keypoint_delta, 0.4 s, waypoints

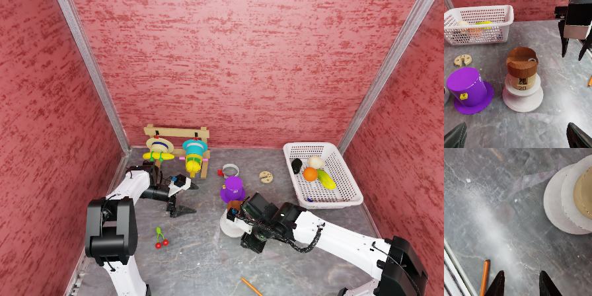R 94 764 300, -36 93 10, 48 10 87, 28. L -92 711 427, 94 35 1, -1 4 -100, 88. Camera 888, 1 72 69, 100 -2 0

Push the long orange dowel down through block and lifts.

R452519472584520467590516453 L503506495499495495501503495
